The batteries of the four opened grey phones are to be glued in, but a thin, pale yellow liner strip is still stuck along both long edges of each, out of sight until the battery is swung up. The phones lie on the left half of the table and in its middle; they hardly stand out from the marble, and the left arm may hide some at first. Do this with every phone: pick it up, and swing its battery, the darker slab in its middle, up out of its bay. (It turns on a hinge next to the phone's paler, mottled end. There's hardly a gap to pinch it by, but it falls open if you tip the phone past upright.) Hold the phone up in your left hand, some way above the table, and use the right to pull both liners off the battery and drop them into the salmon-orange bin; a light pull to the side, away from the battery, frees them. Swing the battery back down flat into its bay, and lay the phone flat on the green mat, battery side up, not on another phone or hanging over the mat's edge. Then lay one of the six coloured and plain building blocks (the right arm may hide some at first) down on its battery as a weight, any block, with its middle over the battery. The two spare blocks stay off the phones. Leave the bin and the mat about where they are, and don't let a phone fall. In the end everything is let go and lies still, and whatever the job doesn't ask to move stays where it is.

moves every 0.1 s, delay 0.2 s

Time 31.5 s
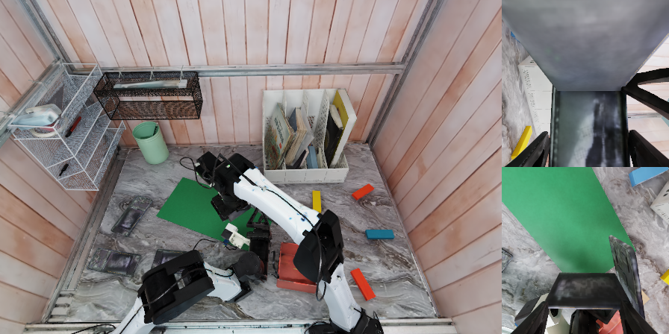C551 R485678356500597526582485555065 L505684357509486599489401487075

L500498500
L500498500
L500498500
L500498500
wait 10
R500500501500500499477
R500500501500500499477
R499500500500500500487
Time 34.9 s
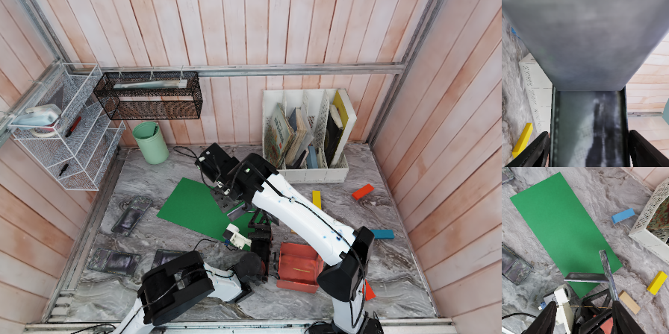C551 R483656354484587547582486555051 L506685356510487599489401488075

R499504502 L498495500
R499503501 L498496500
R499502501 L499497500
hold
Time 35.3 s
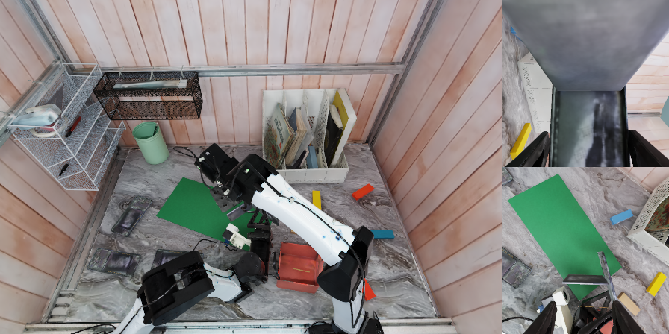C551 R483656355485586549583484554051 L506684356509486599487402487075

hold
hold
hold
hold
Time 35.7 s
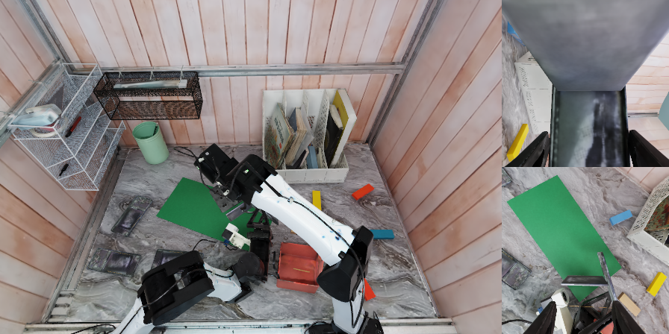C551 R483657355485586549583485553051 L505683356509485598487402486075

R508502495499498499490 L498500501500499507490
R516502491498497499490 L496499501500498513490
R537501479497494499490 L491498503500496529490
R554492469498492501490 L488494504501494542490
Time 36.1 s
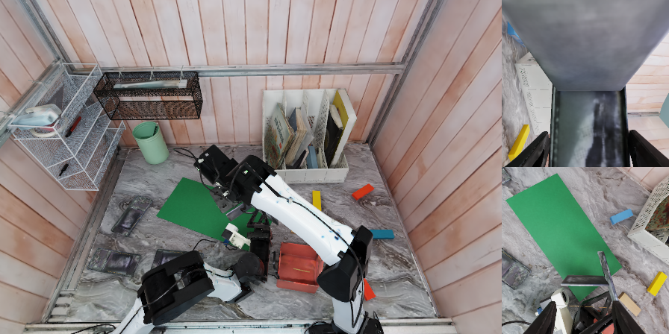C551 R484660354487587547583483554051 L505684356509486599492401486075

R569486461498491503490 L487491505500497551490
R573483459499491504490 L488484505499501554490
R572489458499491503490 L492485503494510550490
R571497456497490501490 L497492502489516547490
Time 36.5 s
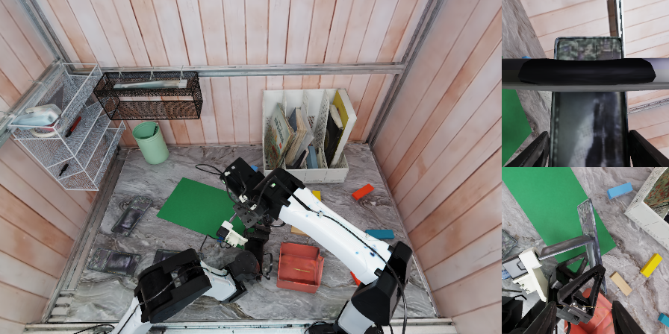C551 R505660342487589543580484558051 L499687358509492599537408489075

R564510459496490500490 L501504501483521544490
R557519461495489499490 L503514499479523542490
R538541469494488499490 L502523497475524542490
R522557477494487499490 L500527494474525541490
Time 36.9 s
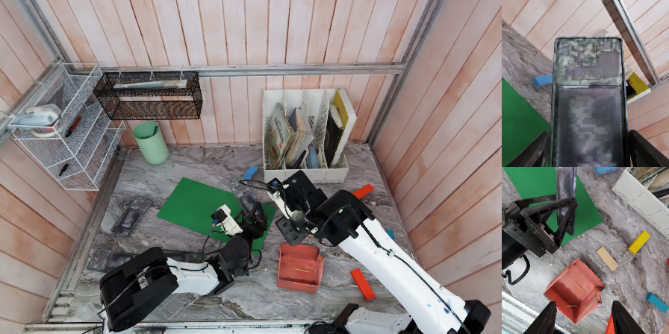C551 R528661331485589543578484560051 L496684360523510597571430491075

R507567486495487500490 L500523494473525540490
R498564496498488502490 L499516494474525538490
R492548503501491505490 L496514493475524538490
R490534506504492506490 L492515491475524538490
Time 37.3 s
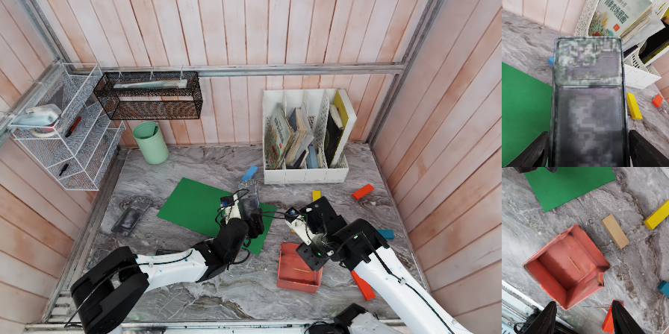C551 R537685323488594531573487568051 L495695361532547583591462487075

R489518508505494507490 L487528490477522535490
R491510507505495507490 L483544490478519533490
R492503506504497506516 L482549488481514527490
R493500504503497505516 L484541488485510521490
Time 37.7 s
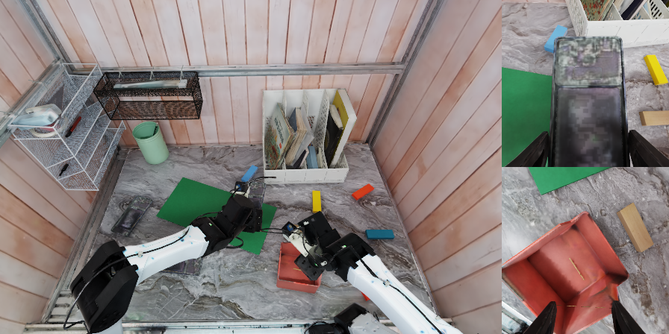C551 R536696323485594531570488570051 L494698362528571565595488471075

R494497502502497504512 L492516492492506511490
R495497500501497504500 L499496499498503504490
R496497498500497503500 L503487504
R496497498500497503500 L503486505
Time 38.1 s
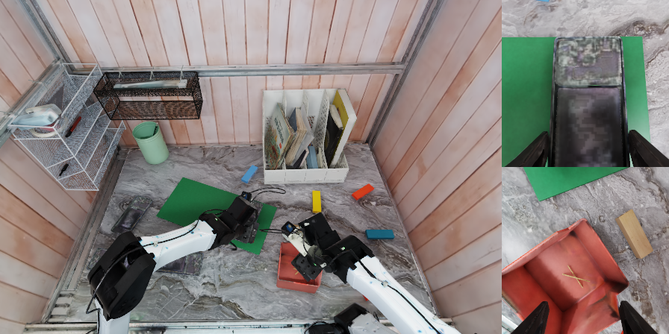C551 R536697325484593534570487570065 L489712358519584551593501463075

R497497497500497503500 L502488504
R497497498500498503500 L501489504
R498498498 L501490504
L501492503
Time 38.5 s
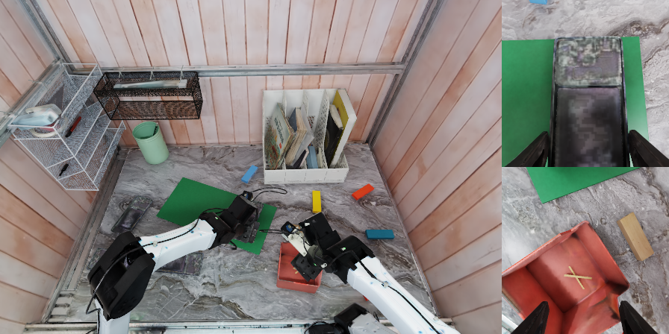C551 R535696325481592534569488571065 L490711358520583551593502462075

L500495502
L499497501
L499497501
L499497501
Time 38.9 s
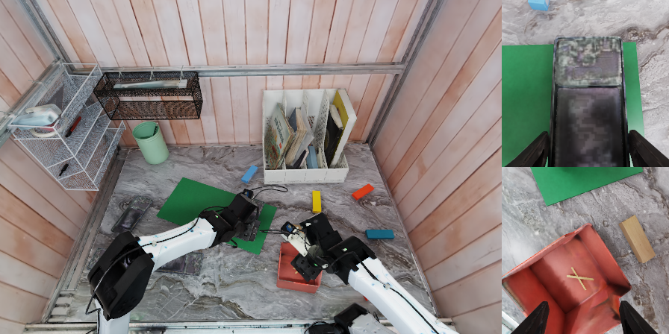C551 R534696324480592533568489572065 L490709359520583552593501462075

L499497501
L499497501
L500497501
L500497501
L500498501
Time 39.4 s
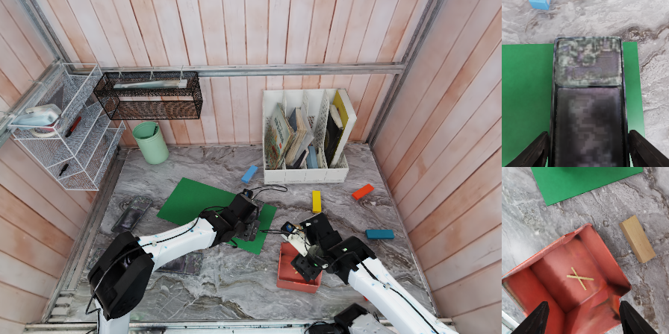C551 R534696324480592533568489572065 L490709359519583552593501463075

L500498500
L500498500
L500498500
L500498500
L500498500
L500498500
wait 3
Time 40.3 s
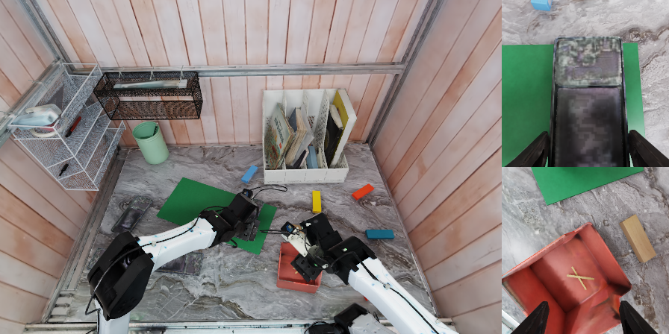C551 R534696324480592533568489572065 L490709359519583552593501463075

hold
hold
R506495499499502500500 L504506499
R511490498499503500500 L508510499
R525478494497508500500 L513515498
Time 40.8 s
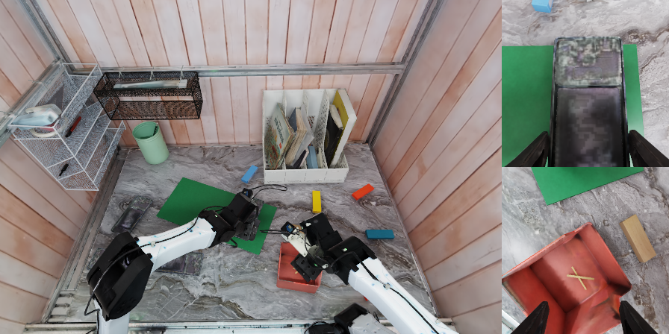C551 R535696324480592533569489572065 L490708359520583553593501464075

R534466492496510501500 L517521497
R549469487494514502500 L520526496
R558482480492514502500 L523532495
R563500472489513502500 L518531497
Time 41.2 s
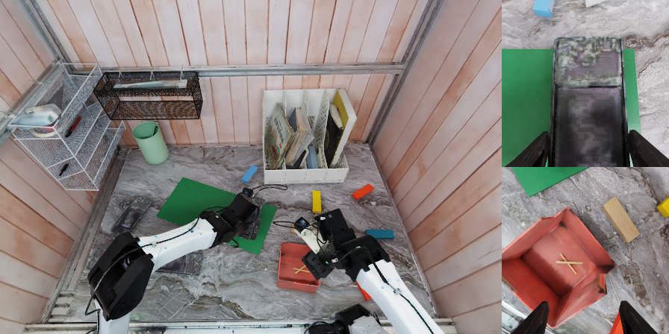C551 R547689324486593534580490559065 L492709359520582554593500465075

R559507471489509503500 L513528499
R546518478492504504490 L508523501
R535529484494499504490 L507522501
R521537491496495504494 L505523500
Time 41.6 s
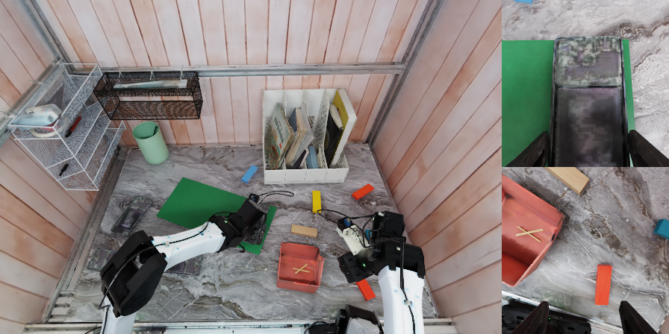C551 R572690315495596528594495533062 L496714358520582553593500464075

R516536497499495503500 L504524498
R511524503502495501500 L503523497497501502490
R508516506504496500500 L502522496497501503490
R504506508504496500500 L502522496497501503490
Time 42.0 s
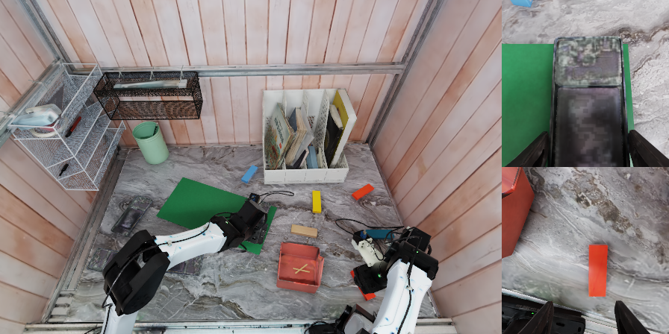C551 R579703311491598519595502532056 L497715359521581555593500464075

R500502507503497501500 L502522495497501503490
R498500506502497502500 L501522495497501503490
R497500504502498502500 L501519495497501503490
R496500503502498503500 L501511496
